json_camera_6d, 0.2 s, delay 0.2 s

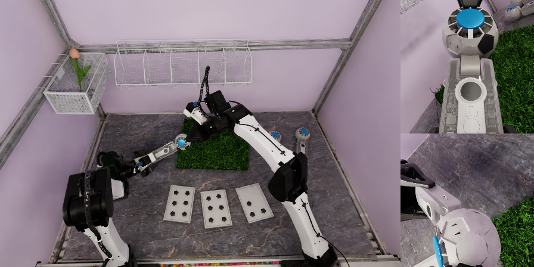R -40 18 877, -73 37 57, 50 -28 82, 18. L -170 86 903, 80 -41 44, 46 89 -1, 46. Camera 878, -1 -64 -77
{"right": {"position": [-0.040, 0.018, 0.877], "rotation": [-0.467, -0.884, -0.018, 0.498, -0.279, 0.821], "gripper": 0.018}, "left": {"position": [-0.170, 0.086, 0.903], "rotation": [0.386, -0.214, -0.897, 0.465, 0.885, -0.011], "gripper": 0.046}}

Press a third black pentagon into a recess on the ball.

{"right": {"position": [-0.039, 0.017, 0.876], "rotation": [-0.464, -0.886, -0.014, 0.504, -0.278, 0.818], "gripper": 0.011}, "left": {"position": [-0.172, 0.084, 0.904], "rotation": [0.391, -0.210, -0.896, 0.467, 0.884, -0.003], "gripper": 0.000}}
